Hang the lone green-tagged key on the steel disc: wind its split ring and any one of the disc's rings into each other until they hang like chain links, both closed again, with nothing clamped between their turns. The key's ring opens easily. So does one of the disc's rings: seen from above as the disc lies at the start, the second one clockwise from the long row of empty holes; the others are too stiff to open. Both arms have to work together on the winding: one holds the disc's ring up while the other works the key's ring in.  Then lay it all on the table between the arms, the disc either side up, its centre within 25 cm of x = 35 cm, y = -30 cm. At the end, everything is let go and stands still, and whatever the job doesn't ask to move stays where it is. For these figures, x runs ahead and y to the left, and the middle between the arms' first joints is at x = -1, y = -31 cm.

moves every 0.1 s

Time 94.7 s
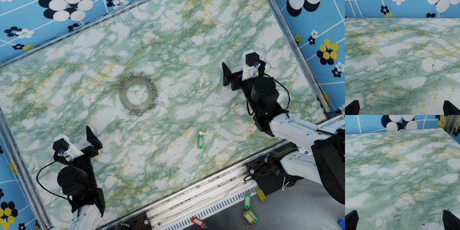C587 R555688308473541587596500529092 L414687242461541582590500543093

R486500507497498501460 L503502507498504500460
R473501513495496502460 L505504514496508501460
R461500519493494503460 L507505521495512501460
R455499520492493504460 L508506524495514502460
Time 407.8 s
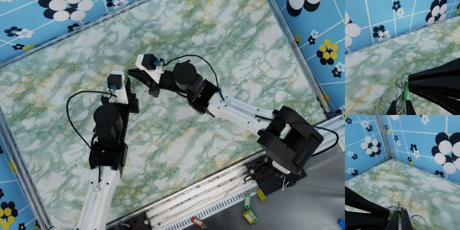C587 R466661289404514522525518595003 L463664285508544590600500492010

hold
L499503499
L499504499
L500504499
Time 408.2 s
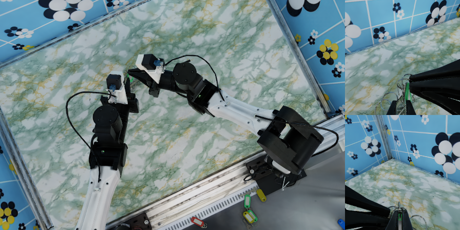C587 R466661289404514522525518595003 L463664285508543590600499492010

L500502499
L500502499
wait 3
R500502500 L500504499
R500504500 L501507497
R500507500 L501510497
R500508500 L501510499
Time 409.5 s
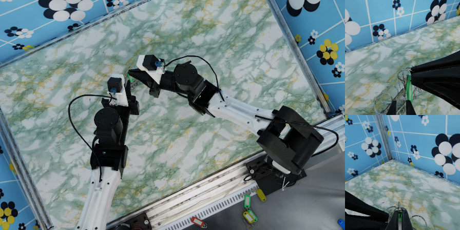C587 R466661289403513522525518595003 L463667284508542590600499492010

R504514500 L502510505
R502512500 L502511505
R502512500 L502512506
R501511501 L502512506
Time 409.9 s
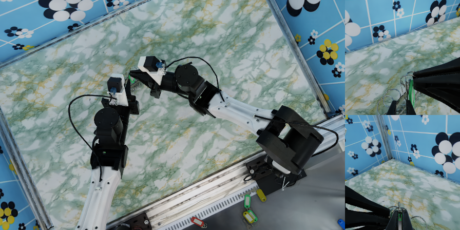C587 R467662289403513522525518595003 L463667284508542590600499492010

R501511501 L502511506
R501511501 L502509506
R501511501 L502508506
R501511501 L502506506
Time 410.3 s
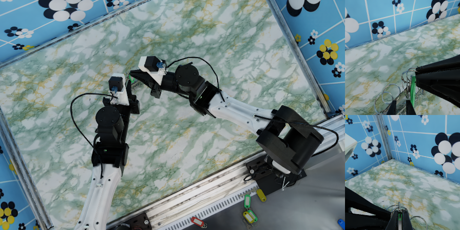C587 R467662289403513523525517595003 L463670284508544589600499492010

R500511500 L502500504
R499510500 L501496503
R499510500 L500496502
R499508500 L500498501
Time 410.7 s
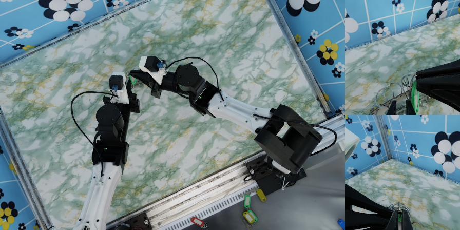C587 R467663289403513523525517595003 L463670285508544590600499492010

R500506499
R500505499
R500506499
R500505499
R500505499
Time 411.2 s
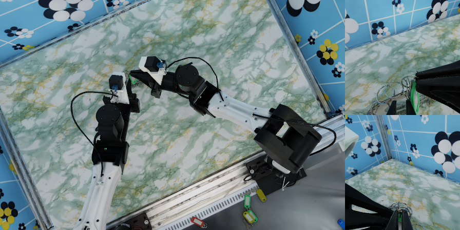C587 R467664289403513523525517595003 L463669285508544590600499492010

R500505500
R500504500
R500504500
R500503500
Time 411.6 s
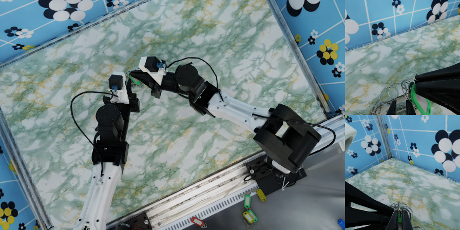C587 R467664289403513522524518595003 L463669286508543590600499492010

R500502500
hold
hold
hold
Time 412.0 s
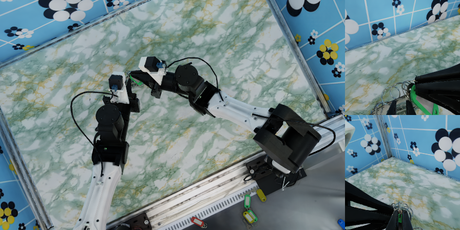C587 R467665289404514522525518595003 L463669286508543590600499492010

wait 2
R500500500500506499498 L499500495497505502500
R500500500500511500498 L499499490495510503500
R502499500500516500498 L499498489492515504500
R503496499500518500498 L497495489491517504500
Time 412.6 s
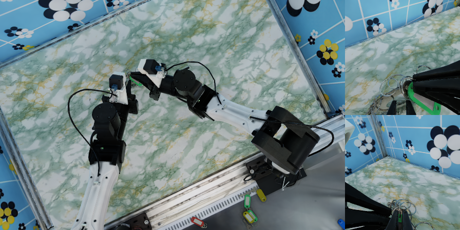C587 R466667288406516529532518593003 L462671285514548587599500484010

R505491501500520501498 L499490491491519504500
R507486504501521502498 L503490491491520504500
R508485505501522502498 L505493491490521505500
R509484506501522502498 L505499490488521505500
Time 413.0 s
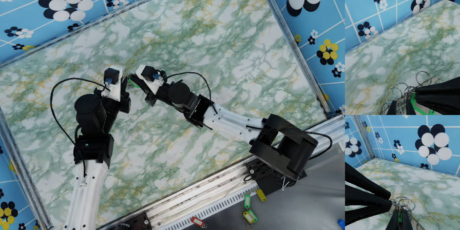C587 R466668287412517545547517587003 L461664286525552582595503469010

R510482506501522503498 L505506490486521504500
R511481506501522503498 L505513490484521504500
R511480506501523503498 L506518488483521504500
R510479505501523503498 L506517487483521504500
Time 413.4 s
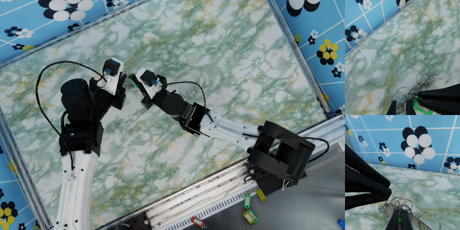C587 R467668287422518560562516577003 L461662288535560572588505452010

R508477505501523503498 L507515487483521503500
R507475506502523504498 L507513487483521503500
R506473508502523504498 L507513485485517502500
R505473508502523505498 L508514483486513500500
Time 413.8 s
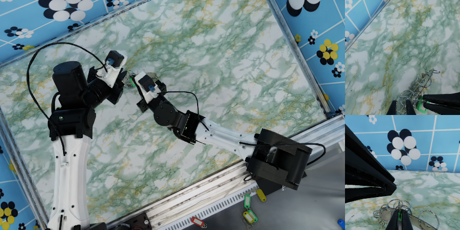C587 R468666287434518573575514564003 L462661290543568560579505439010

R504477507502517505498 L507515481488509499500
R504482506502512504498 L505513484491506498500
R503488506501508504498 L503512486493504498500
R501488505501505504498 L503509488494503498500
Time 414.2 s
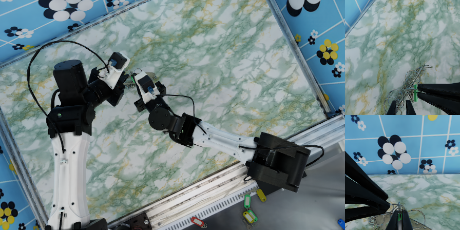C587 R469664288442517579581514556003 L462663288545571555576502435010

R499487503501504504498 L502508490495503498500
R499487502501503504498 L502508490495503498500
R498488502501502504498 L502507492496502498500
R498489501501501504498 L501506495497501498500
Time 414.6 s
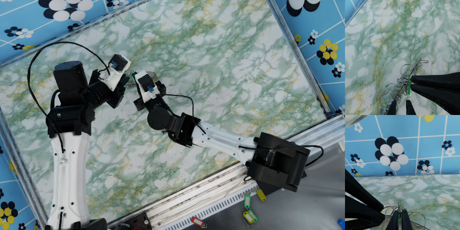C587 R469663289444517581583515554003 L463664286547572552575499434010

R498490500501500503498 L501504497
R498492499 L500504498
R499494499 L500503499
R499494499 L500502500
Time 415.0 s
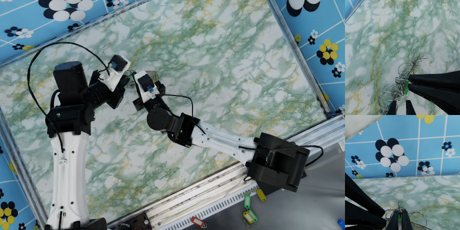C587 R469662289444516581583515554003 L463664285548572551575498433010

R500494500 L500502500
R500495500 L500502500
R500495500
R500495500
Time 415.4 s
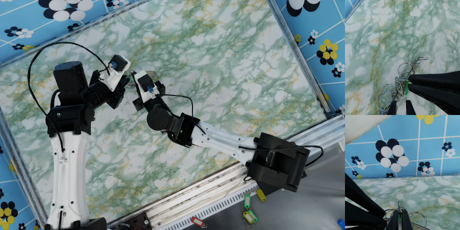C587 R469662289444516581583516554003 L463664285548572551575498433010

R500496500
R500497500
R500497500
R500497500
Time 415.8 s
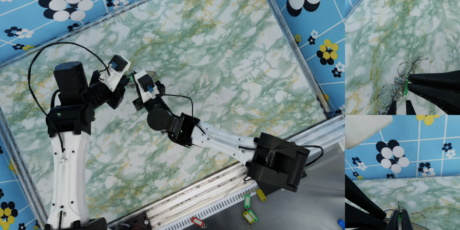C587 R469662289444515581582516554003 L463665285548572551575497433010

R500498500
R500498500
hold
R500498500
R500498500
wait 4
L500501501
L500501503
L500502503
L501502504
